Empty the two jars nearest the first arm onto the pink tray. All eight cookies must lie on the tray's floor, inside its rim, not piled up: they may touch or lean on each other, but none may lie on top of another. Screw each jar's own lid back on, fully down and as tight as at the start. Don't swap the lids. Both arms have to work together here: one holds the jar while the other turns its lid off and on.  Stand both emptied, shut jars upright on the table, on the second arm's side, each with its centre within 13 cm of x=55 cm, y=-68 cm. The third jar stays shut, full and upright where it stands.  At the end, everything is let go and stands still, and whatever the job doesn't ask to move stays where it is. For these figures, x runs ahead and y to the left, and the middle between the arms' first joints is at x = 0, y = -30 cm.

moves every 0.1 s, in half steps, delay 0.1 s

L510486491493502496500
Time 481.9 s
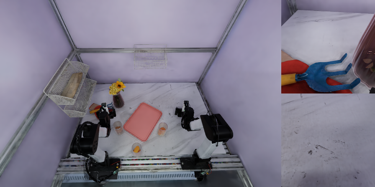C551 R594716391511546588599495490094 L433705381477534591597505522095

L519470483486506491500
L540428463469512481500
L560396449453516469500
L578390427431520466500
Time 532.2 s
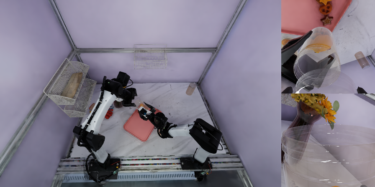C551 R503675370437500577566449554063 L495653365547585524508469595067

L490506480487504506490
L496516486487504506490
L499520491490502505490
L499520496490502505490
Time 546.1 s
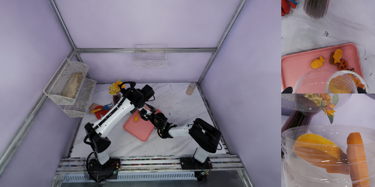C551 R505678371439503579567448553063 L491659362478584550569477569067

R492480493503494503490 L523504520508498490490
R492480493503494503490 L523504520508498490490
R492482493503494503490 L523504520508498490490
R491480495502496505490 L523502520508498490490
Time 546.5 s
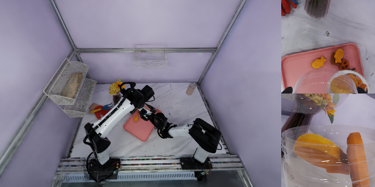C551 R505678371439503579566448554063 L491659361478584550569478569067

R493480496504496506490 L523502520508498490490
R495480496504498506490 L524504521508498490490
R495480496504498506490 L524504521508498490490
R497480497502498505490 L524504521508498490490
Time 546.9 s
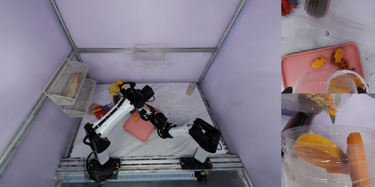C551 R504678370438504578566448555063 L491659361478584550569477569067

R496480499502498505490 L523504520505498491490
R496480499504498506490 L519506519505498491490
R496480499504498506490 L517506519504498493490
R498480499504500506490 L517506519504498493490
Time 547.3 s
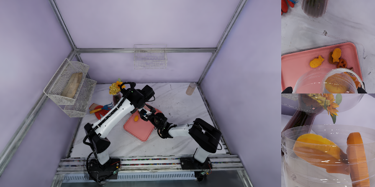C551 R504679370437504578565448555063 L492659362480584551569475568067

R498480499504500506490 L514508515504498495490
R500480500504502506490 L507508515
R512488508503506503490 L487508514501494504490
R515504512498508499490 L481506517502492507490
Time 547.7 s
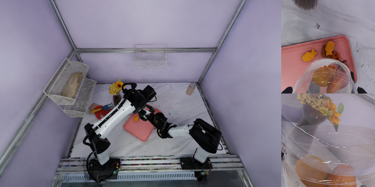C551 R502676369434501575564449557063 L497659362486584552570471565067

R516504510498508499490 L481506517502492507490
R516504510498508499490 L481506517502492507490
R514504509498508499490 L481506517502492507490
R512506508498506499490 L481508517502492507490
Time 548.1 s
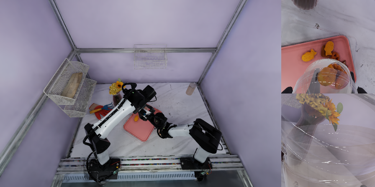C551 R502675369435501576565449556063 L497658362487584553570470565067

R511506506 L480508514499492508490
R507506504 L479510512499492508490
R506508502 L477510511499492510490
R504508501 L475512511499492510490
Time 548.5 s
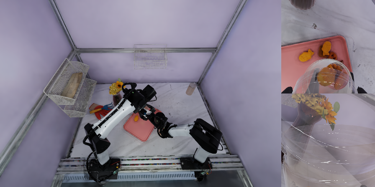C551 R503675370436500577566449555063 L497658363488583554569468565067

R503510499 L474512508498492512490
R503510499 L474512508498492512490
R501510498 L474512508496492511490
R501510498 L474512508496492511490
R500508500 L474512508498492512490
R500508500 L472512507498492512490
R500508500 L472512507498492512490
R500508500 L474512508498492512490
R500508500 L474510508498492512490
R500506500 L476510509499492510490
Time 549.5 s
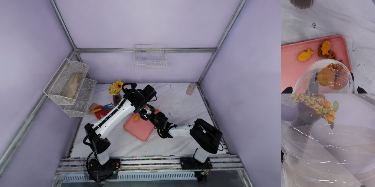C551 R503675370437501578567449555063 L498658363488584553569468565067

R500504500 L476508509499492510490
L476504509501492511490
L476504509501492509490
L476504509501492509490
L474504508501492509490
L473504510501492509490
L474500508501492509490
L475496506501492509490
L474486502501492509490
L473476497501492509490
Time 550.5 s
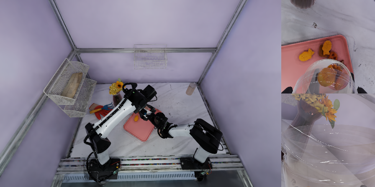C551 R503676370437501577566449555063 L498659363487584553569470565067

L468464493502492507490
L461452491504492508490
R501508503 L455456491498488495490
R502516505496504494490 L446464490489482483490
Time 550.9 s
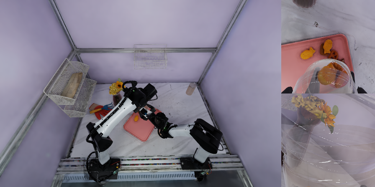C551 R503673369435497576567450555063 L498656362488585551569470566067

R502526505494504492490 L448480493478472465490
R502530507495504490490 L454492493472466452490
R504528508494504492490 L460494493468462445490
R506526508494504492490 L467490493468460440490
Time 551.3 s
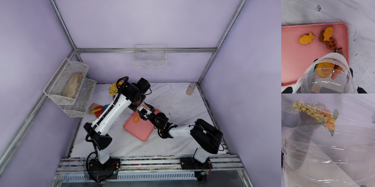C551 R502672368434496575566450555063 L497656362504593537555467577067

R507526511494506492490 L472480495470460439490
R507526511494506492490 L476472496473460438490
R507524511496506492490 L480464497481466445490
R509524511496506492490 L481454500487470451490
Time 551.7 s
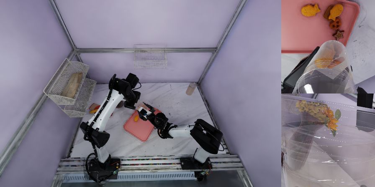C551 R501673368433497575565450556063 L496658362530594518530473592067

R509524511496508492490 L483452500495476465490
R509526511494506492490 L501456492498486470490
R504536508491504489490 L524458479501498473490
R501538504491502489490 L532456475506504477490
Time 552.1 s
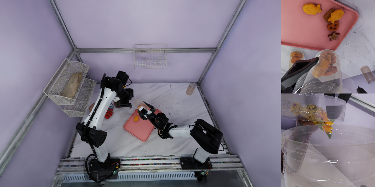C551 R503670369436494576568450554063 L489658365537591517511477597067

R497538501491500489490 L529454478508506482490
R496534501491498489490 L526452479510506482490
R496532501493498489490 L524450479510506482490
R496526501494498492490 L521454482512506485490
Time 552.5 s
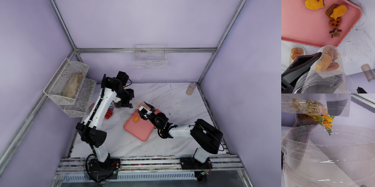C551 R503672369436497577568450554063 L490657364540590516510479597067

R496516499 L515464486510506489490
R498510499 L510480495506504494490
R497508501 L505494504
R497506501 L502502505
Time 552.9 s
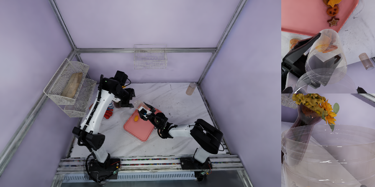C551 R503674369436500577566449555063 L492652362546587519510473596067

R498504499 L501504504
L501506504
L501506504
L501506504
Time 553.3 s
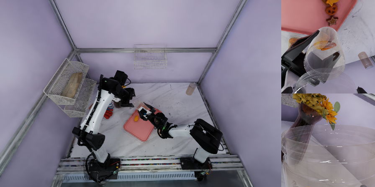C551 R503675369436501577566449555063 L492651362546586520510473596067

L499508504
L499508504
L499506502
L497504501
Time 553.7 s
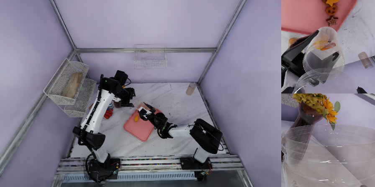C551 R503675369436501577566449555063 L493652362546587519510473596067

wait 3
R505502504492500506490
R511506506482500509490
R513522492458494517490
R517534476435490522490
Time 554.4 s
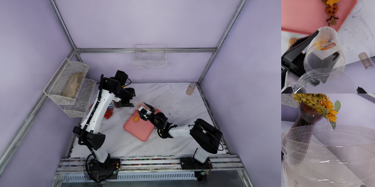C551 R503676370436503577567452557063 L493652362546587519510473596067

R508544439419480521490
R503554412407472519490
R497576387400468508490
R493598373392468499490
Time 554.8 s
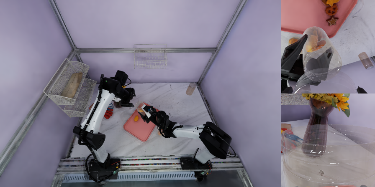C551 R504678363428518567564482574063 L493652362546587519511473596067

R491610360388470487490
R490608351386474480490
R486594356388486476490
R485574366391498477490
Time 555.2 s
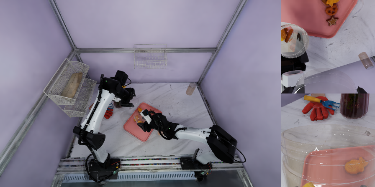C551 R501693345421549538553520583063 L493652362546587519511473596067

R481562390392518482490
R481568409392534482490
R481560438393550486490
R476544458399562493490
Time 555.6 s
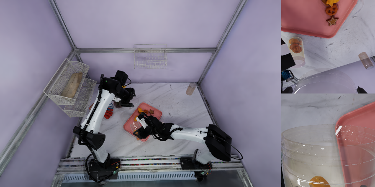C551 R495701330426566514559553561063 L493652362546587519511473596067

R472526478403568498490
R469516485404570501490
R474510491413562500490
R479508493422554499490
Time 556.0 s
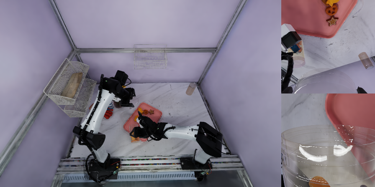C551 R489705328428570506570571512063 L493652362546587519511473596067

R488506498431544497490
R494506504434538494490
R499506510437534493490
R505504516437534491490
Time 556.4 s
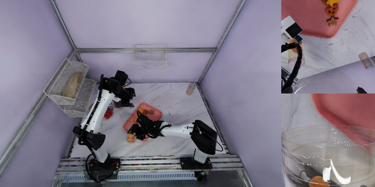C551 R485705328428569499567570474063 L493652362546587519511473596067

R520504522443532489490
R533504522447530488490
R543506523453526488490
R545506522460522488490
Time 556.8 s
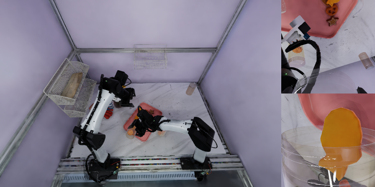C551 R486704335427569495561560448063 L493652362546587519511473596067

R546506520463520490490
R544504519467518491490
R547504518469518491490
R546502520469518491490
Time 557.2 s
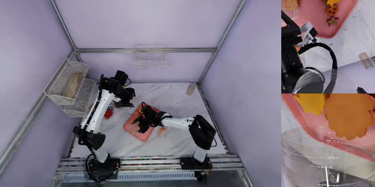C551 R492704341428569494555551433063 L493652362546587519511473596067

R546500520471518492490
R546498520471518492490
R547498518471516492490
R545496518469516491490
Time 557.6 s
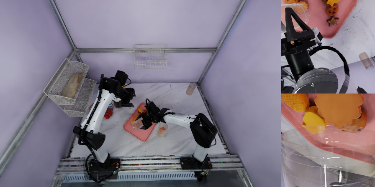C551 R498704347428569494548543423063 L493652362546587519511473596067

R545496518469516491490
R545500516469518491490
R547506512467516491490
R547508510465516490490
